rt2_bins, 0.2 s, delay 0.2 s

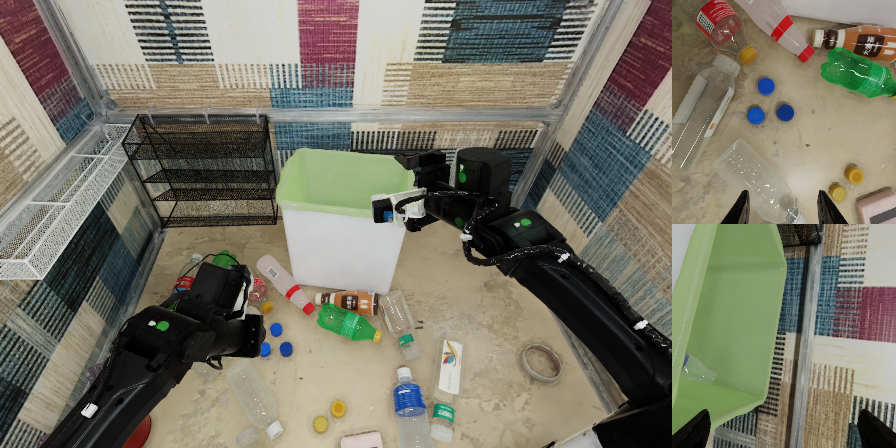R 445 -97 400, 86 44 -28, 27 9 96, 92. L 246 194 207, 44 -22 -87, -16 -97 16, 40. Camera -64 62 804, 70 -5 -71, -5 -100 1

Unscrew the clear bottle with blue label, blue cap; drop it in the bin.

0 128 128 128 128 128 128 1 128 128 128 128 128 128 142
